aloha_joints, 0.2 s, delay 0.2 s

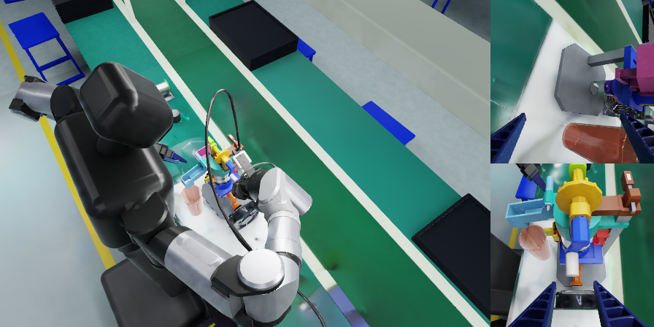R joints -102 -94 98 -123 38 -45 21, 287 -110 338, -6 71 -70, 100 8 0, 41. L joints 45 61 -19 -133 6 4 5, 193 193 136, 66 -46 -59, 20 -65 74, 102. Camera 26 -536 1228, 29 45 -84, 83 -55 0
[0.781, 1.066, -0.340, -2.327, 0.099, 0.073, 0.095, 0.99, -1.783, -1.639, 1.712, -2.154, 0.672, -0.791, 0.366, 0.40]

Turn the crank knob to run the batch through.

[0.662, 1.154, -0.440, -2.367, 0.190, 0.115, 0.032, 1.00, -1.783, -1.639, 1.712, -2.154, 0.672, -0.791, 0.366, 0.39]
